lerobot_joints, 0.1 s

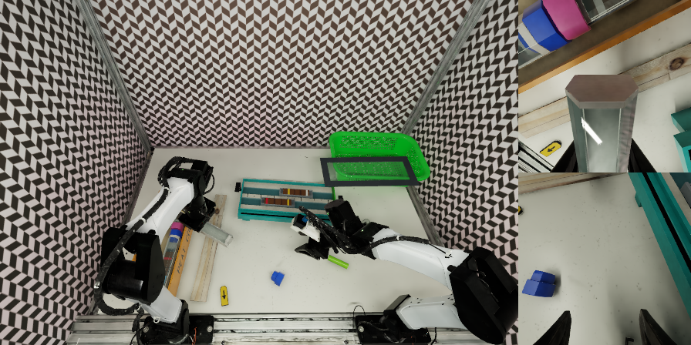R joints 34 77 37 -11 -26 -29, 231 -60 96, 21 67 -71, 95 -32 -1, 55. L joints -11 90 71 -69 -1 -71, 276 258 127, 3 2 -100, 86 -50 1, 37. Camera -129 80 883, 63 -1 -77, -1 -100 1
{"right_j1.pos": 33.5, "right_j2.pos": 77.3, "right_j3.pos": 37.2, "right_j4.pos": -11.2, "right_j5.pos": -25.7, "right_j6.pos": -28.7, "right_grip.pos": 60, "left_j1.pos": -10.6, "left_j2.pos": 90.0, "left_j3.pos": 71.1, "left_j4.pos": -69.1, "left_j5.pos": -1.1, "left_j6.pos": -71.2, "left_grip.pos": 39}

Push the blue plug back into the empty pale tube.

{"right_j1.pos": 40.3, "right_j2.pos": 69.2, "right_j3.pos": 26.8, "right_j4.pos": 1.8, "right_j5.pos": -20.1, "right_j6.pos": -17.7, "right_grip.pos": 60, "left_j1.pos": -10.6, "left_j2.pos": 90.0, "left_j3.pos": 71.1, "left_j4.pos": -69.1, "left_j5.pos": -1.1, "left_j6.pos": -71.2, "left_grip.pos": 27}
